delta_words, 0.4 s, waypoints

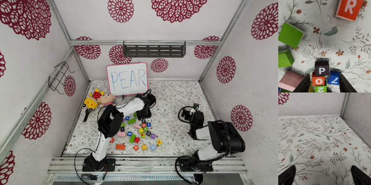R 400 803 485, 21 32 92, 98 -4 -21, 93. L 36 833 430, 5 100 5, 97 -6 24, 47. Camera 884, 0 77 64, 100 0 0

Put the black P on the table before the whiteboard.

R right 0 L left 3 up 5 near 10 tipaway 0 open 1
